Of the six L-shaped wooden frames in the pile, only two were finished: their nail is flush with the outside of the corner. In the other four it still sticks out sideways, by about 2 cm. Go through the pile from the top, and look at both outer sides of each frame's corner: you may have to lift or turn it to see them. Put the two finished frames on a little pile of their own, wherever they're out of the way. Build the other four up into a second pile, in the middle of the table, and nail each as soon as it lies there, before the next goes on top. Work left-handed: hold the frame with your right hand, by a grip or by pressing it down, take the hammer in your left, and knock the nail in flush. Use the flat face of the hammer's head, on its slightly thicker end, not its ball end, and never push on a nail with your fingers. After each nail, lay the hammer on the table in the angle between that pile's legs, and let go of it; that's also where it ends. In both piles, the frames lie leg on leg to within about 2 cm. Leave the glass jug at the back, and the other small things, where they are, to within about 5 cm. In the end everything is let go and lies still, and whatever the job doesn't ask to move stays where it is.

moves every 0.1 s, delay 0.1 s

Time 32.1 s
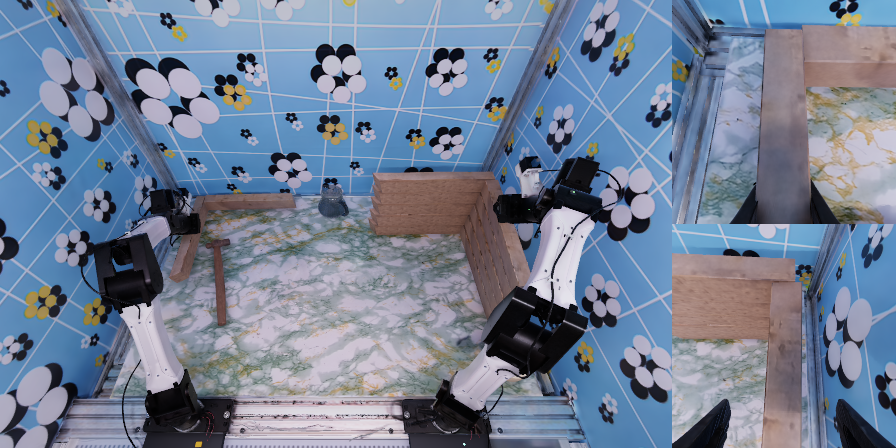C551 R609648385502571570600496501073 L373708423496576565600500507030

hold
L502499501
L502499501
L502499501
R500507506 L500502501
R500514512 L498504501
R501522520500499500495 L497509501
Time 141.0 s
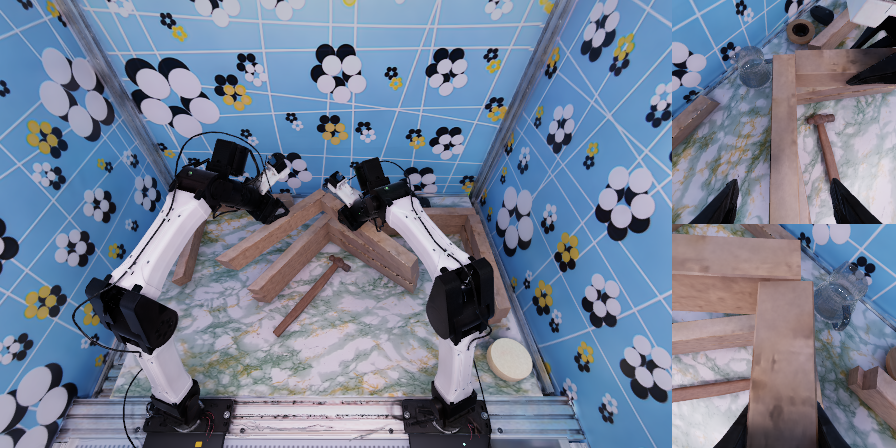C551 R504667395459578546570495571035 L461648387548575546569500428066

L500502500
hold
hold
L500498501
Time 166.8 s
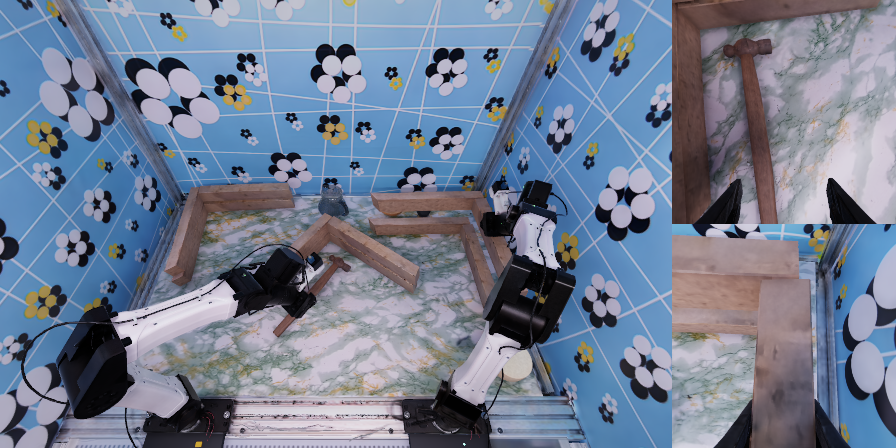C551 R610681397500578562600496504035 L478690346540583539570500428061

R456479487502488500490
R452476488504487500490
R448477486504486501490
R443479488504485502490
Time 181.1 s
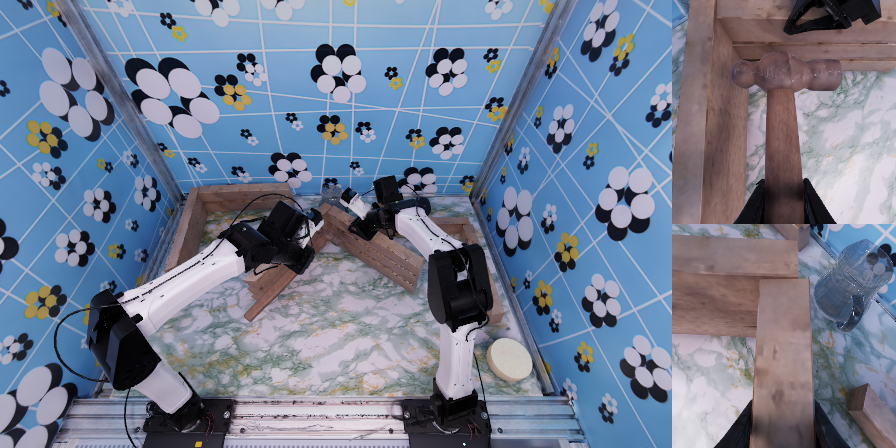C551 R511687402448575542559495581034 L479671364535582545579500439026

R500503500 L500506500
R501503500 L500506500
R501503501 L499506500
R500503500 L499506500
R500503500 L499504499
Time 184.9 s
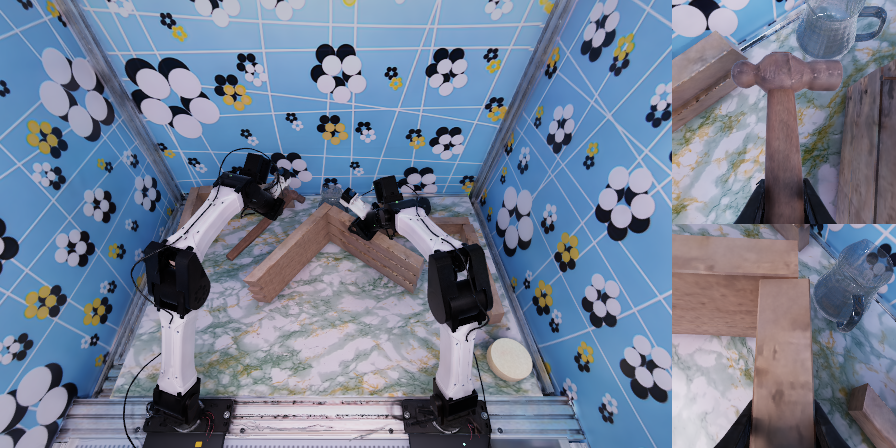C551 R511687402448575542559495581034 L452680412520586547586508449026

R500503500 L499508504
R500503500 L499507503
R500503500 L499507502
R501503501 L499508501
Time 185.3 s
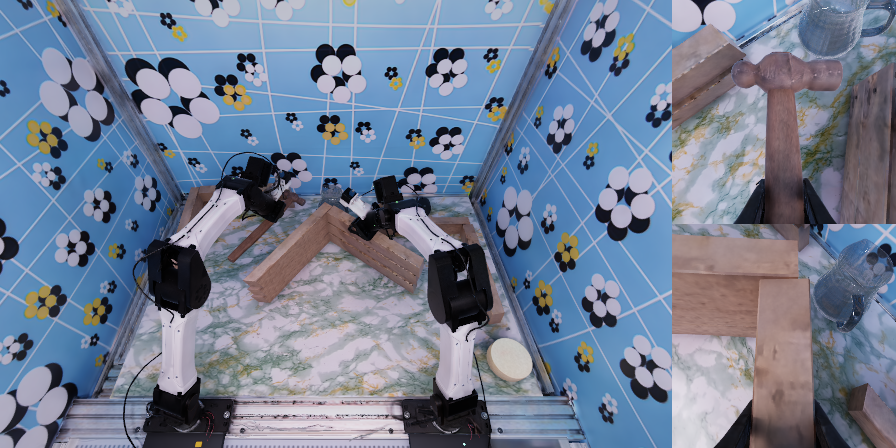C551 R511687402448575542559495581034 L452684413520586547586508449026

R501503501 L499504501
R501503500
R500503500 L500497502
R500503500 L500497501
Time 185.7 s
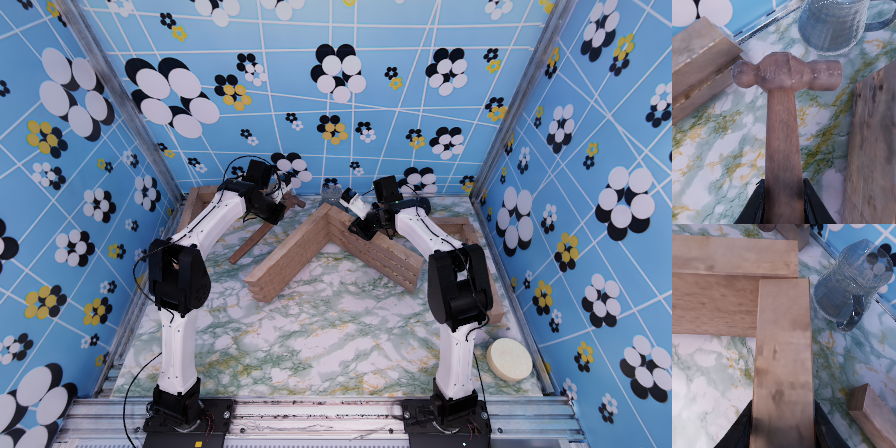C551 R511687402448575542559495581034 L452686413519586547586508449026

R500503500 L499497500
R500503500 L499498500
R500503500 L500498500
R501503500 L501498499
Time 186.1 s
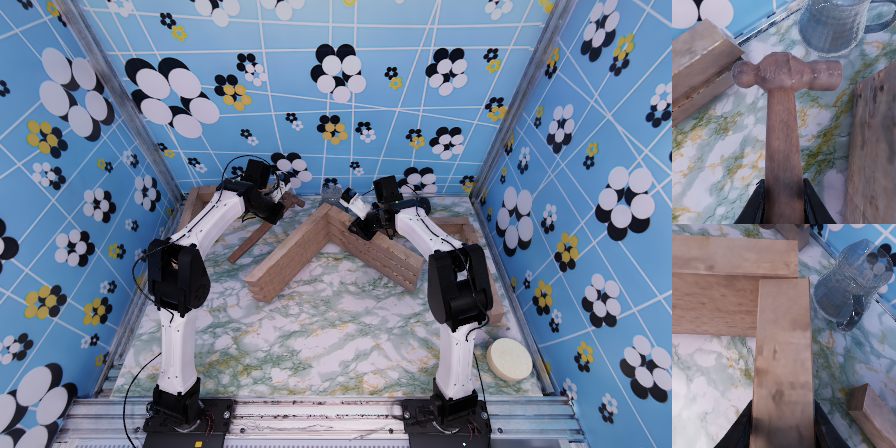C551 R511687402448575542559495581034 L451686413520586547586507449026

R501503501 L502498499
R500503501 L502498499
R500503500 L501498499
R500503500 L501498500
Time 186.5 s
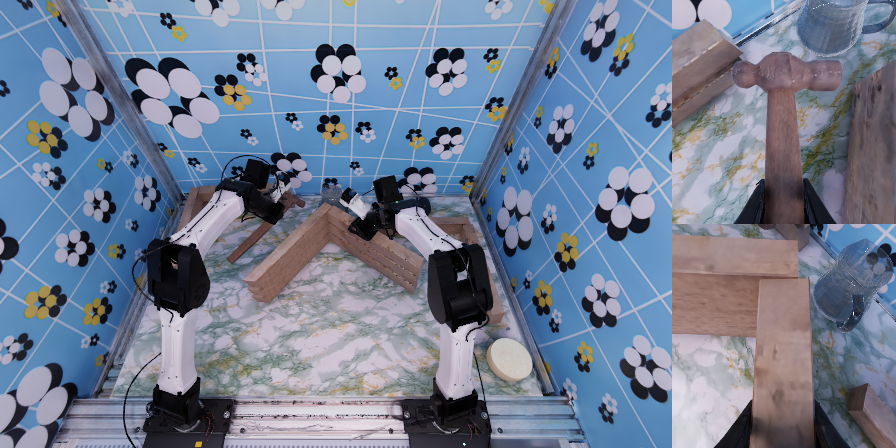C551 R511687402448575542559495581034 L451686413521586547585507448026

R500503500 L501498500
R500503500
R501503501
R501503501
R500503500
R500503500
R500503500
R501503500
R500503500
R500503500
R500503500
R501503500
R501503501
R500503500 L502501498
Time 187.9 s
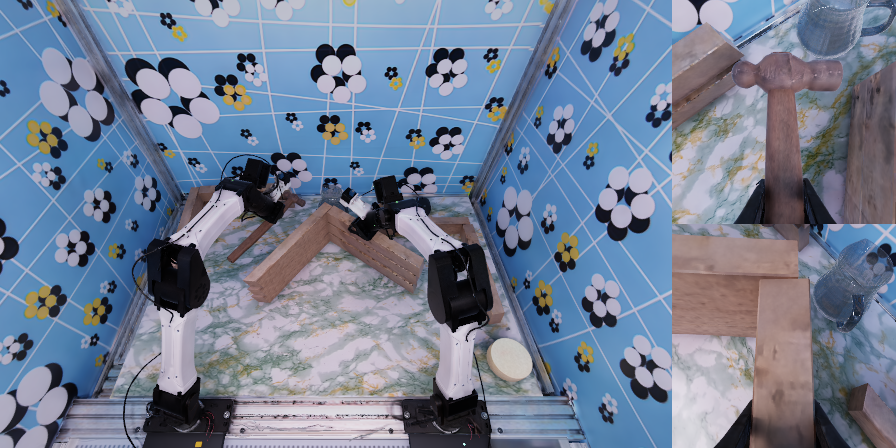C551 R511687402448575542559495581034 L451685413522586547585507448026

R500503500 L504501498499501500490
R500503500 L509500496500502500490
R501503501 L513500495500503500490
R501503500 L513501495500503500490
R500503500 L513501495500503500490
R500503500 L510501496
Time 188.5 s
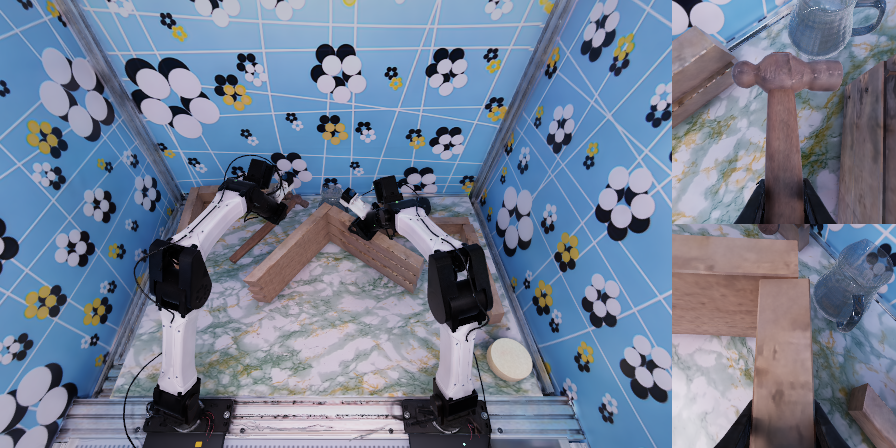C551 R511687402448575542559495581034 L454685412523586546584507446026

R500503500 L509501496500502500490
R500503500 L509501496
R500503500 L507501497
R501503500 L507501497500502500490
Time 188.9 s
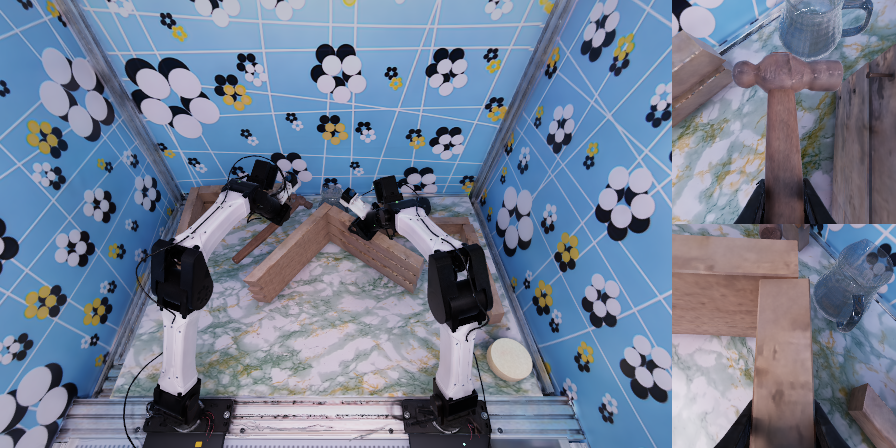C551 R511687402448575542559495581034 L457685411524586546583507444026

R501503500 L507501497
R500503500 L505501498
R500503500 L504501498
R500503500 L502501499
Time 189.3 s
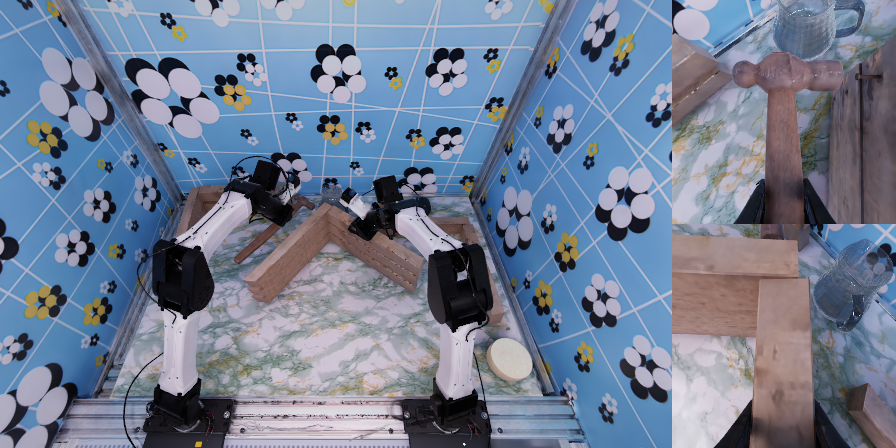C551 R511687402448575542559495581034 L459685411524586545582507444026

R501503501
R501503500
R500503500
R500503500
R500503500
R500503500
R500503500 L493501501500499500490
R500503500 L485501503500497500490
R501503500 L478501505500496500490
R501503500 L474501506500495500490
R500503500 L478499505500495500490
R500503500 L486498503
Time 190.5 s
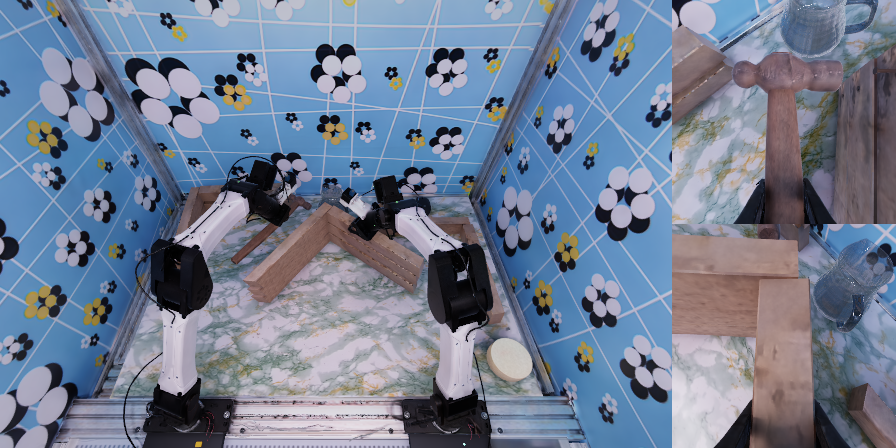C551 R511687402448575542559495581034 L455686412523586545584506446026

R500503500 L524498489501505500490
R501503501 L555498477501512500490
R500503500 L551497478501512500490
R500503500 L534496485501508499490
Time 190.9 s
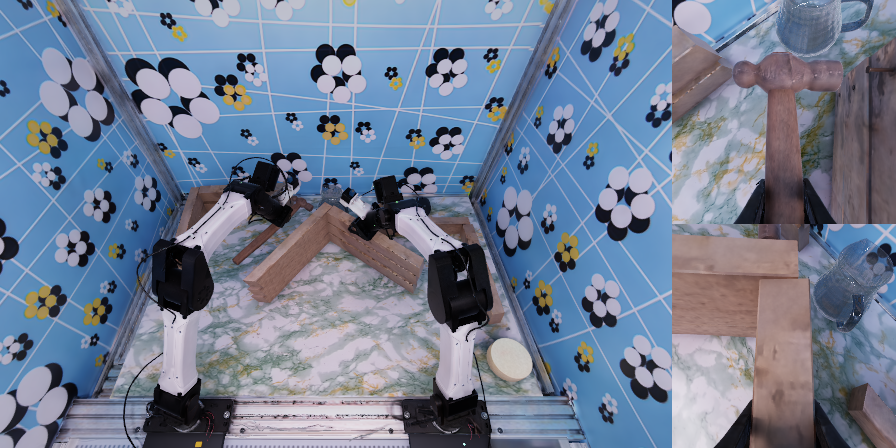C551 R511687402448575542559495581034 L460686409523587545582508443026

R500503500 L497496500500501498490
R501503500 L481496507500497497490
R501503500 L467496511500494497490
R500503500 L456496515500492498490
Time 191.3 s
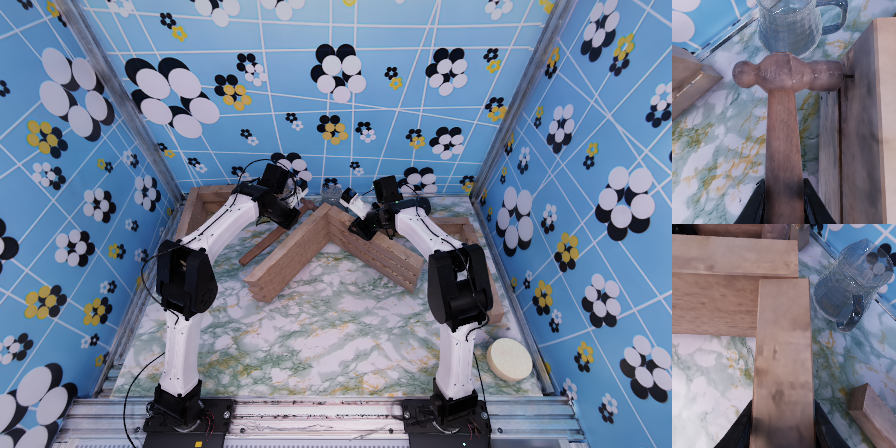C551 R511687402448575542559495581034 L462686409524586544581508442026

R500503500 L463496512501493499490
R500503500 L479496506501496499490
R500503500 L525496489501506499490
R500503500 L564496474501515499490
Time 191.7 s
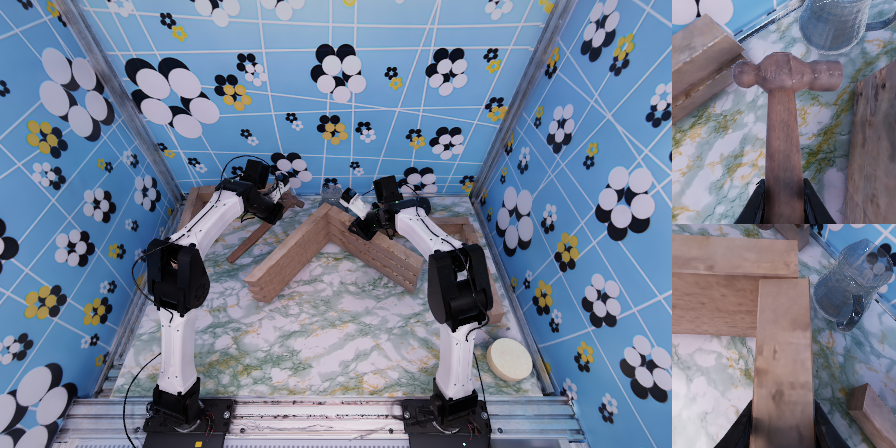C551 R511687402448575542559495581034 L451686413521586546586507449026

R501503501 L559496476501514499490
R501503501 L537496483501509499490
R500503500 L497496500501500499490
R500503500 L482496506500498497490
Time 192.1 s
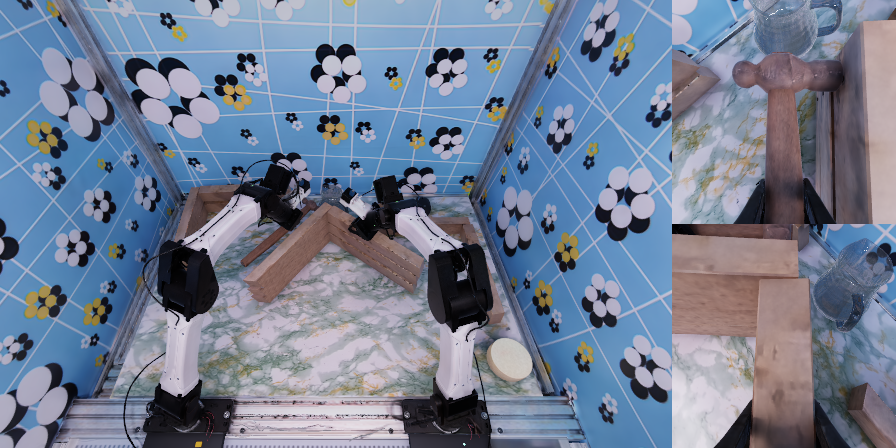C551 R511687402449575542559495580035 L465686408523586545580509441026

R500503500 L471496510500496497490
R500503500 L461496513500493498490
R500503500 L468496511501494499490
R500503501 L481496505501497500490
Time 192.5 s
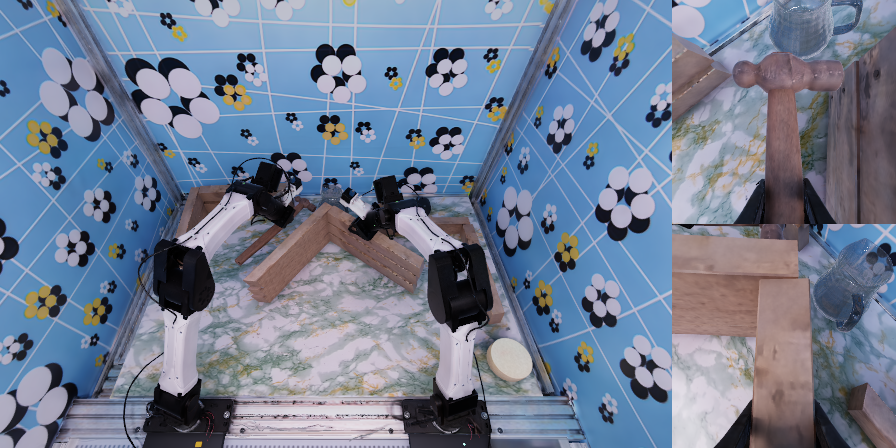C551 R511687402449575542559495580034 L458686411523586545583507445026

R500503500 L520496490501505500490
R500503500 L551497478501512500490
R500503500 L548496479501511500490
R500503500 L530496485500508499490
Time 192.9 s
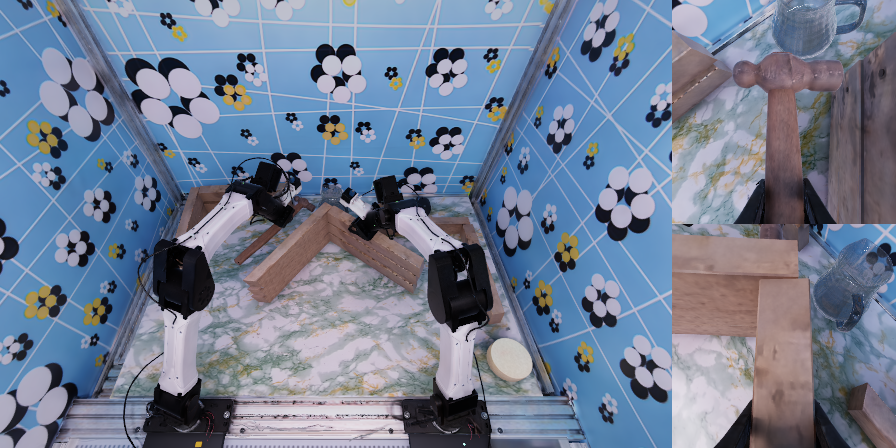C551 R511687402449575542559495580034 L462686409524586545581508442026

R500503500 L497496499500501498490
R499503500 L484497504499499497490
R499503500 L474497508499497498490
R499503500 L466497511500494498490
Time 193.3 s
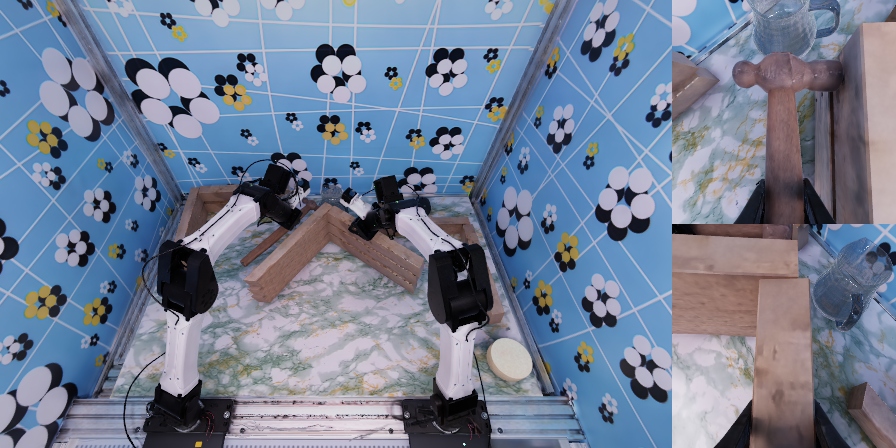C551 R511687402449575542559495580034 L464686408525586544580507441026

R499503500 L472497509500495500490
R499503500 L483497504500497500490
R500503500 L495497499
R499503500 L500497498
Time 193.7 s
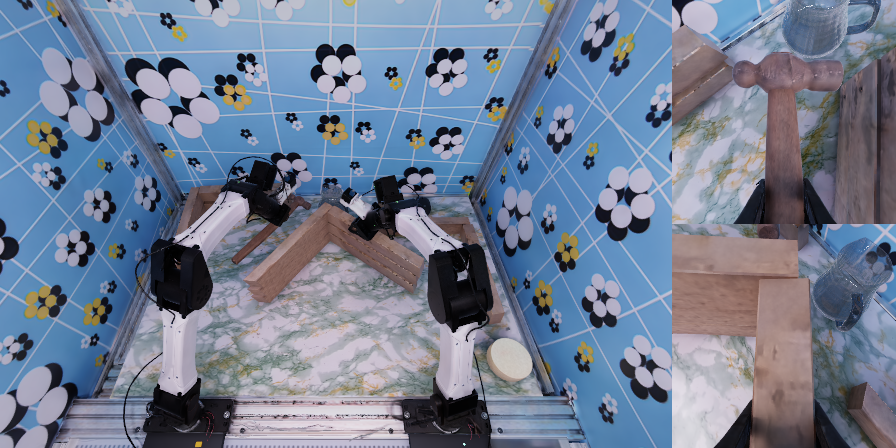C551 R511687402449575542559495580034 L456686411523586546584507446026

R499503500 L500497498
R499503500 L500497498
R500503500 L499497498
R500503500 L499497498
R499503500 L500497498
R499503500 L500497498
R499503500 L499497499
R499503500 L500497499
R500503500 L500497499
R500503500 L500497499
R499503500 L499497499
R499503500 L499497499
R499503500 L500498499
R499503500
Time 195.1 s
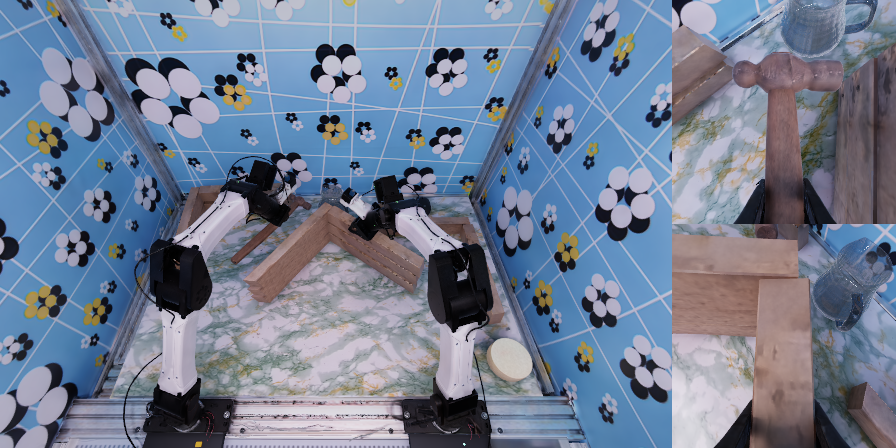C551 R511687402449575542559495580034 L456685411523586545583507445026

R499503500
R500503500
R500503501
R499503500
R499503500
R500503500500500500538 L499494500
R499503500500500500538 L499488499
R500503500501500500532 L498473497
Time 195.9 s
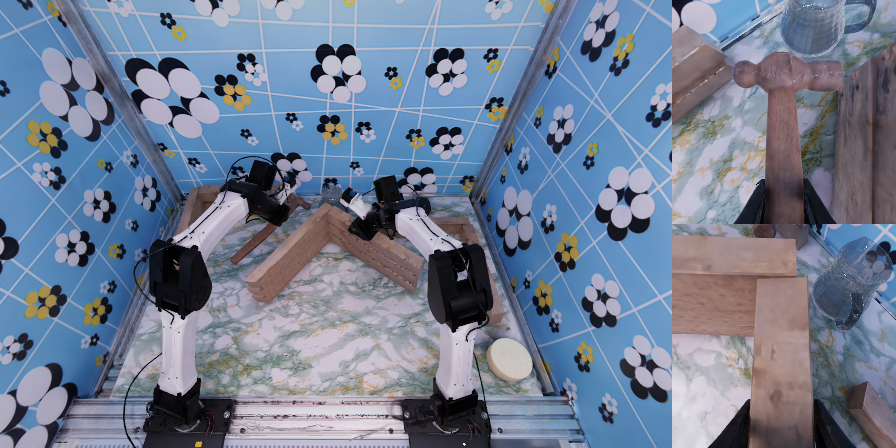C551 R511688402449575542560496580054 L455685410523586545583506445026

L498458496
R499497500503498500500 L498460498
R499497499502498500500 L500464489502500499490
R499497498 L502470478
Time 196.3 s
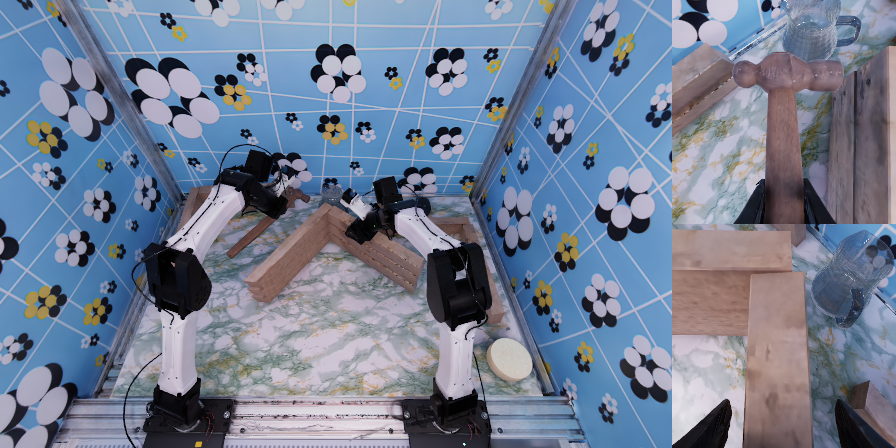C551 R511689403449575542561497579071 L455675410523585547583507445026

R499498498 L503474478499501499490
R500493497 L511477472
R501487497 L515484468501500497490
R502483497 L517491466
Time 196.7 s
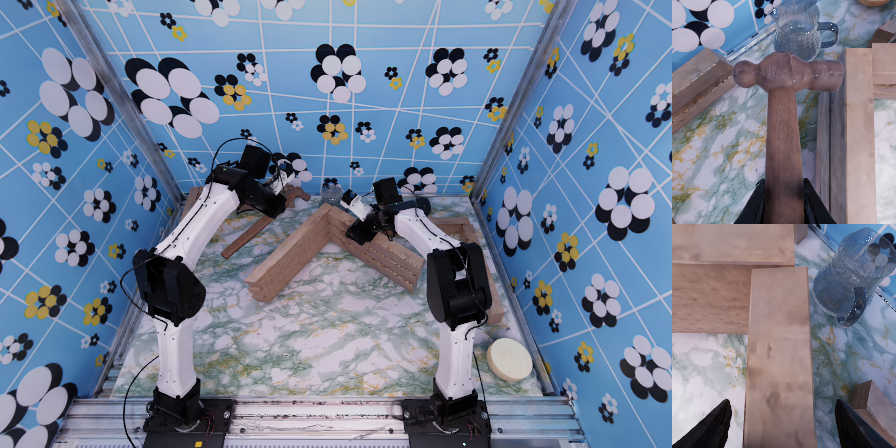C551 R511690402450575542560496580071 L457667402525585546582507443026

R505475495 L521496469501499497490
R509466492 L524498475503499496490
R511458491502500501500 L525501476503498496490
R509459494503501502500 L518501487503497497490
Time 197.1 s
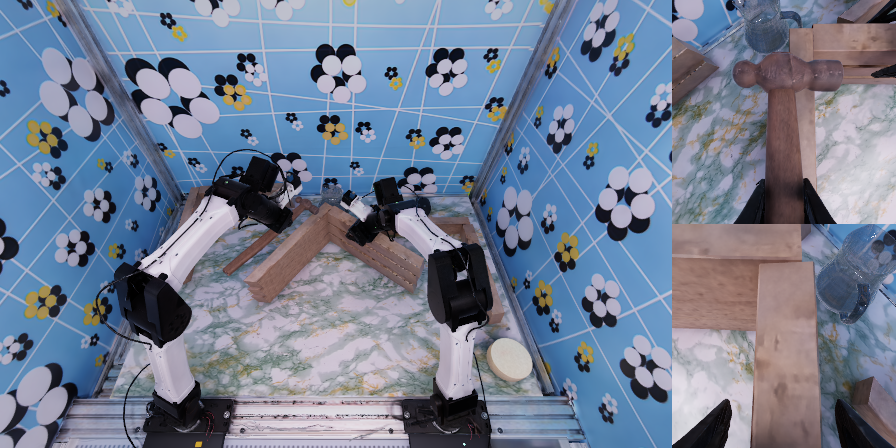C551 R512688401450577540560497580071 L464666387528586543580504440026

R517463494503503502500 L521501491504497496490
R524469491501505502500 L525503491505496495490
R529472489500506501500 L527506487505496496490
R537482485499508501500 L530512488504497496490
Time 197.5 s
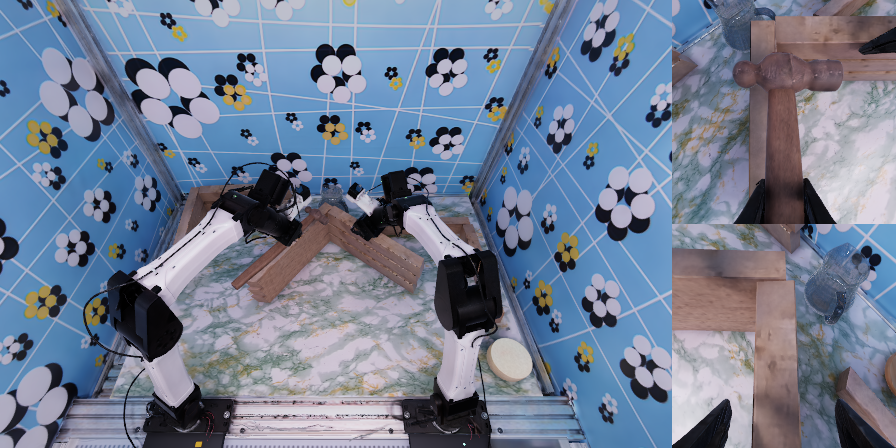C551 R517680400451575545562494578071 L471668379531585543579502439026

R541494483498510501500 L530516492505497495490
R544503482497511501500 L527520497505496495490
R544505487498512501500 L521527503505495496490
R543502491500513501500 L518530507506495496490
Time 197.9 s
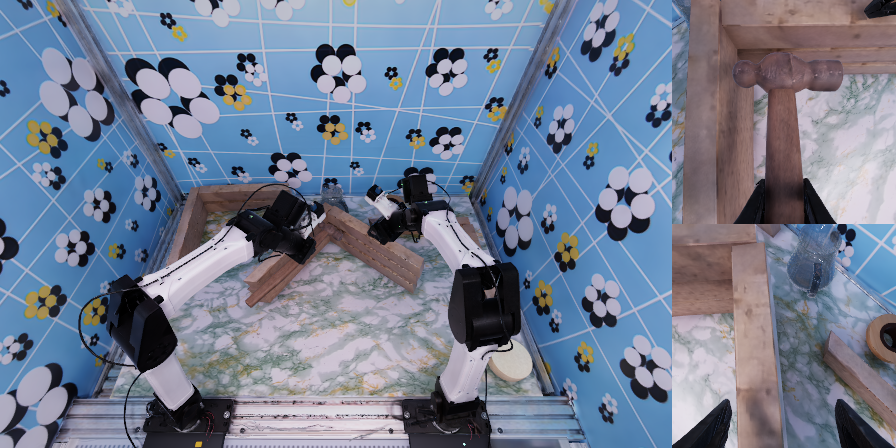C551 R530680395456576547569496572071 L480675371534584541578499437026

R543500492502514501500 L517532509506495496490
R531496496502510501500 L512521512506495497490
R532496497503511501500 L512522514506496497490
R536500497502512500500 L511529516507496497490
